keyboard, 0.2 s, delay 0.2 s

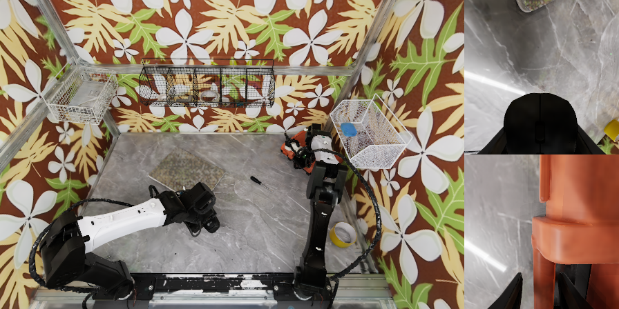R 328 858 631, -10 98 17, 76 -3 64, 38. L -84 785 329, 33 91 24, 74 -40 54, 57. Camera 882, 1 78 63, 100 -1 0

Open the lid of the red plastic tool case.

R> x6 L> x26
